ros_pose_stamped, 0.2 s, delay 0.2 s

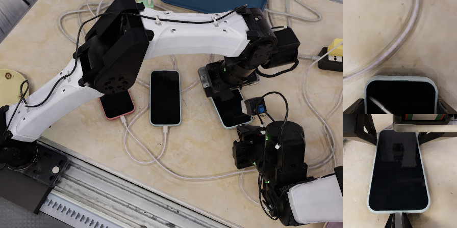R 251 -118 23, 63 52 -58, 64 -77 0, 8. L 352 -32 19, 20 21 -96, 67 -74 -2, 75. Camera -88 -94 702, 41 18 -89, 40 -91 0
right_pose: {position: {x: 0.2515, y: -0.1180, z: 0.0235}, orientation: {x: -0.836, y: -0.299, z: -0.433, w: 0.157}}
right_gripper: {position: 0.0084}
left_pose: {position: {x: 0.3518, y: -0.0317, z: 0.0193}, orientation: {x: -0.924, y: -0.353, z: -0.134, w: 0.064}}
left_gripper: {position: 0.0748}

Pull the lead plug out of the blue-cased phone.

right_pose: {position: {x: 0.2441, y: -0.1229, z: 0.0224}, orientation: {x: -0.836, y: -0.302, z: -0.430, w: 0.162}}
right_gripper: {position: 0.0000}
left_pose: {position: {x: 0.3599, y: -0.0231, z: 0.0182}, orientation: {x: -0.916, y: -0.362, z: -0.154, w: 0.075}}
left_gripper: {position: 0.0645}
